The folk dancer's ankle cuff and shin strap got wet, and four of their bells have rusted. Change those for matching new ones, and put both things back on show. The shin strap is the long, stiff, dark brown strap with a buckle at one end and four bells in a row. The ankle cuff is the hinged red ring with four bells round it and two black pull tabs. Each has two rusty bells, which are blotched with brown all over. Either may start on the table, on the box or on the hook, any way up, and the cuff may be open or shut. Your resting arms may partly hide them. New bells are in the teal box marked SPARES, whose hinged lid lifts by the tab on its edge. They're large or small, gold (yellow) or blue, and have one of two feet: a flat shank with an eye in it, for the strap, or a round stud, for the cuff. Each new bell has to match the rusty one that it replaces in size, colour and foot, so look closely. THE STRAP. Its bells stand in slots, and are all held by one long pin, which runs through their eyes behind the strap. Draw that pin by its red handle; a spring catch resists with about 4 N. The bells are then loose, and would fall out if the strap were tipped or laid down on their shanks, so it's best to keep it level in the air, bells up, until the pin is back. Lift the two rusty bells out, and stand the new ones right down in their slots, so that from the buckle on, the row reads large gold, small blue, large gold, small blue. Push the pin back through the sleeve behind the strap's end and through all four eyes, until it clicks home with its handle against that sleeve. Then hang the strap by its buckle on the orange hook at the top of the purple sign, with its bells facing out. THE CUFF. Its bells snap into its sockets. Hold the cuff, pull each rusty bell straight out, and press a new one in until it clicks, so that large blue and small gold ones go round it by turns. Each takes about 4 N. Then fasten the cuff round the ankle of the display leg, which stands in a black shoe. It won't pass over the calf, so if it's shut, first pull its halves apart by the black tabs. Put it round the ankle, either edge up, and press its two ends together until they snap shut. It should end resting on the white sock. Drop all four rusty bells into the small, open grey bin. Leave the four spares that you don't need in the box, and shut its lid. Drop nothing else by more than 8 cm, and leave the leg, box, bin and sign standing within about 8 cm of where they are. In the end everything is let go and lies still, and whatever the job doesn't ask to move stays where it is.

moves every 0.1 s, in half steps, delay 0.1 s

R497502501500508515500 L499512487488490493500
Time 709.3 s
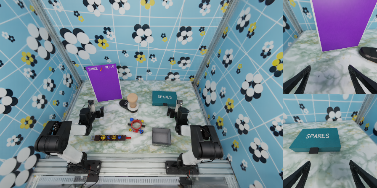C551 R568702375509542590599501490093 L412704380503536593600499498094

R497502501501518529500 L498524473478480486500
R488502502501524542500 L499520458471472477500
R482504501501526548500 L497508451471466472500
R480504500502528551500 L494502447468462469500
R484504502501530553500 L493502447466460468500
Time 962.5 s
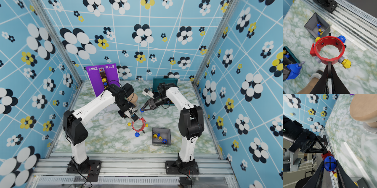C551 R502671352414546477531582548029 L489679339542587474425517436008

hold
hold
hold
R493504501
R487506501502500501490
R479508498
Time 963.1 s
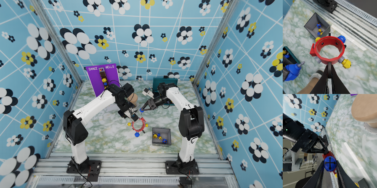C551 R502671352414545477531582548029 L489679339542587474425517436008

R478508495504498502490
R479502498
R485500500
R490500498
R492502492
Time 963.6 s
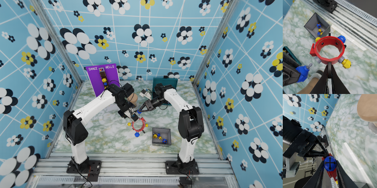C551 R498672350414545476530582549029 L489679339542587474425517436008

R494504489
R496502494
hold
R498498504
hold
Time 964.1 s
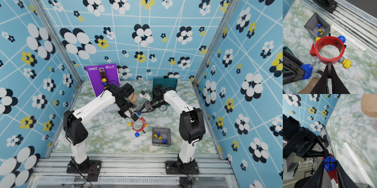C551 R497673348414545477530582549029 L489679339542587474425517436008

hold
hold
hold
hold
hold
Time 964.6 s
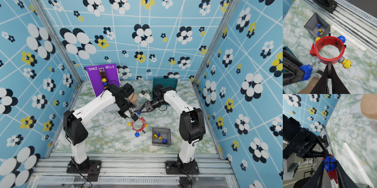C551 R497673349414545477530582550029 L489679339542587474425517436008

R501504503
R501506507503498499490
R500508504
R500508500500498500490
R500508500
R502508501
R502508501
R502508501
R501508503
R502508501
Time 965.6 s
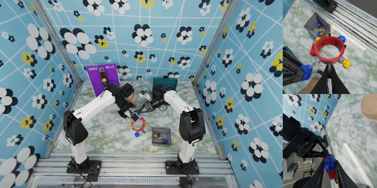C551 R497673349414545477529581550029 L489679339542587474425517436008

R501508503
R499508502
R501508503
R500508504
R500506504
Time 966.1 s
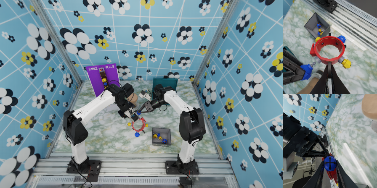C551 R497673349414545477529581551029 L489679339542587474425517436008

R498504504
hold
R499496502
R499496502
R501496503
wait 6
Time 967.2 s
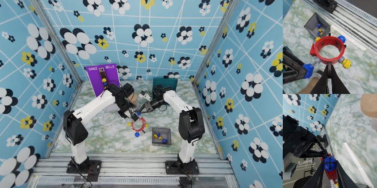C551 R497674349414545476529582550029 L489679339542587474425517436008

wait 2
R499502497
R498506495502500501490
R498508490
R500512485500500500490
R501510483
R500502485
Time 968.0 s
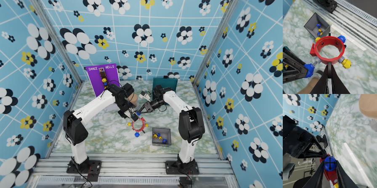C551 R497675349414545477529582550029 L489679339541587474425517436008

R502500486
R502498486
R502498486
R502498486
R502500486
R500502489
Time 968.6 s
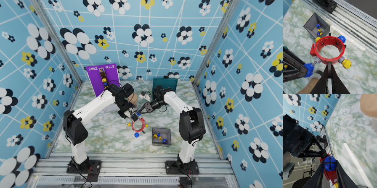C551 R497675348413544477528581551029 L489679338541587473425516436008

R499504491
R499506493
R499504493
R500504496
R501504498 L503500503
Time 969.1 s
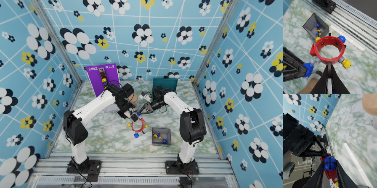C551 R497675348413544477528581551029 L488679338540587472424515436008

R501504498 L503500503
R501504498 L503500503
R501504498 L503500503
R501504498 L503500503
L503500503
L503498503
L503498503
L503498503
R501498503 L503498503
R502496505502500496490 L503498503
R503492514 L502498505
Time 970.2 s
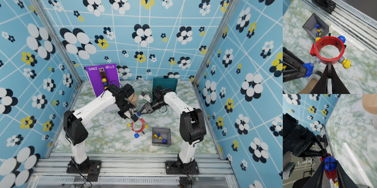C551 R497675347414545477529581550029 L489679338540587472424515437008

R501486522505500498490 L500498504
R501490522
R497490523507500505490 L493500497
R498492521506500507490 L492500494
R496490520506502507490 L492500494
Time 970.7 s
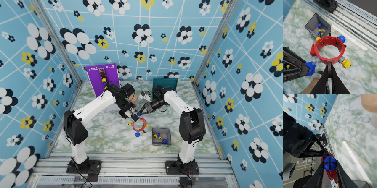C551 R498675347416548476532580550029 L490679339542587474425518437008

R495490522506502507490 L492500494
R495490522506502507490 L492500494
R496490520506502507490 L493500495
R497492516504502506490 L496500494
R499494513504502506490 L497500492
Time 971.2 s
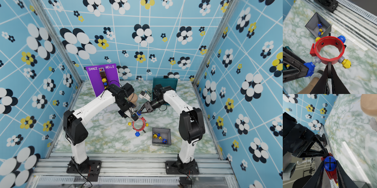C551 R497674348416548476531580551029 L490679340543587475425518436008

R500496511 L497500492
R501498509 L499500493
R500500504 L500500496
R501502503 L500500496
hold
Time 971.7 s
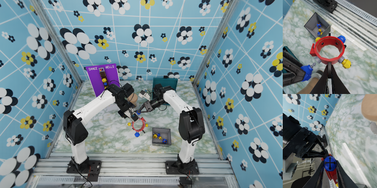C551 R497673349414546477529580552029 L489679339542587474425517436008

hold
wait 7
R501504498
R500506496
R499508491
R498510488
